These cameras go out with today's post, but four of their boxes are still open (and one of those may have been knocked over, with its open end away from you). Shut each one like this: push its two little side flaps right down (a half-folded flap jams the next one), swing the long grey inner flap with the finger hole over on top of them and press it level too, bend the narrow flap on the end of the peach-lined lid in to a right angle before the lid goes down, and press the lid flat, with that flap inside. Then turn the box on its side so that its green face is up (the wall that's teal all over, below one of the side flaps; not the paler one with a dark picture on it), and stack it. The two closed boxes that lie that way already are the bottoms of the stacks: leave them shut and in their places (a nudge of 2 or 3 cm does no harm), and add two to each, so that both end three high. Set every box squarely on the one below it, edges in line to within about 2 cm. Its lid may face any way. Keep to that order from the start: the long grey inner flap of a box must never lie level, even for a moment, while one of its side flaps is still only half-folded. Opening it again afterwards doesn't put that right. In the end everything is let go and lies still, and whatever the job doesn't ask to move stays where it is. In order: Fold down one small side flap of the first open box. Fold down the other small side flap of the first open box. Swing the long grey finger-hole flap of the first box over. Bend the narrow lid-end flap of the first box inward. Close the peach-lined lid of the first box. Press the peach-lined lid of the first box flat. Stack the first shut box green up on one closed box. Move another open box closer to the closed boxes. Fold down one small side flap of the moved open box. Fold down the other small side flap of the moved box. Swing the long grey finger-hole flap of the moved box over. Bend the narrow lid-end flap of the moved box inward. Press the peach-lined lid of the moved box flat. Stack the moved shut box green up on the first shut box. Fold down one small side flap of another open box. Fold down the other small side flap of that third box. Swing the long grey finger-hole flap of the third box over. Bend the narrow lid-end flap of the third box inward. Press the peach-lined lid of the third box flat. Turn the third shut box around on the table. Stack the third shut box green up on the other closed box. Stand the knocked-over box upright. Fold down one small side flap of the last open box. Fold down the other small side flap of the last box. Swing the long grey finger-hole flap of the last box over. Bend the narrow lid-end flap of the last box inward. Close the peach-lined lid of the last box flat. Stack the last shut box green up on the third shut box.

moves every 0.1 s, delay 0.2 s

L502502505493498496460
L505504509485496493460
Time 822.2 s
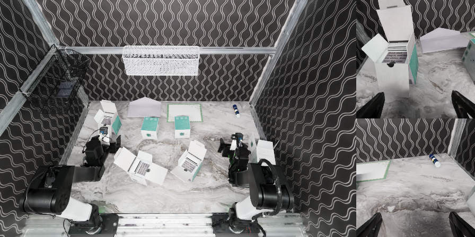C551 R571701373506527596600506492093 L413697380501532595599510496093

L509492515481495491460
L513476517481494490460
L519467506481495492460
L524468494480496494474
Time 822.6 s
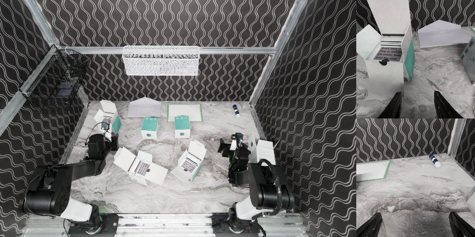C551 R571701373506527596600506492093 L415697383502543590600504496036

L532471477479499498491
L535471468479502500500
L538472456480505502500
L537471449481506504500
